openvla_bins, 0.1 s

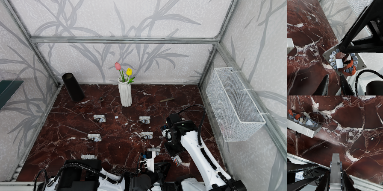R 151 284 738, 0 65 76, 90 -34 29, 22. L 118 346 733, 80 -32 51, 47 -20 -86, 20. Camera 867, 1 -64 -76

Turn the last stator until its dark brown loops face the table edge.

128 128 128 128 128 128 33 128 128 128 128 128 128 54
